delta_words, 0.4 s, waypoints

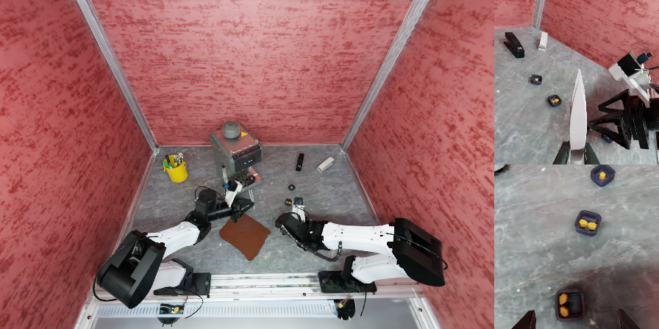R 193 799 369, 0 70 72, 100 1 -1, 53. L 18 695 387, 91 20 38, 42 -35 -83, 8. Camera 870, 1 77 64, 100 -1 0

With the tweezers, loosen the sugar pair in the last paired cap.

R right 23 down 9 away 50 tipnear 3 ccw 27 tipright 2 open 1 L right 0 tipaway 0 close 8
